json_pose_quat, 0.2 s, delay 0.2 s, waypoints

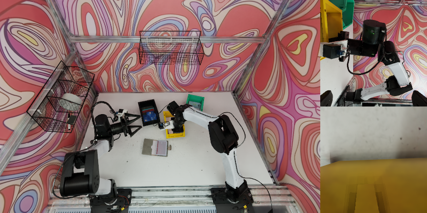R 375 -39 22, 11 14 -98, 99 10 12, 13. L 314 170 211, 34 -94 -4, 3 -3 100, 90. Camera -130 61 878, 64 -1 -77, -1 -100 0
{"right": {"position": [0.375, -0.039, 0.022], "rotation": [0.006, -0.666, -0.741, -0.087], "gripper": 0.013}, "left": {"position": [0.314, 0.170, 0.211], "rotation": [0.684, 0.709, 0.131, 0.113], "gripper": 0.090}}

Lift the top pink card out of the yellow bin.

{"right": {"position": [0.374, -0.038, 0.022], "rotation": [0.005, -0.666, -0.741, -0.086], "gripper": 0.000}, "left": {"rotation": [0.682, 0.711, 0.131, 0.113], "gripper": 0.091}}
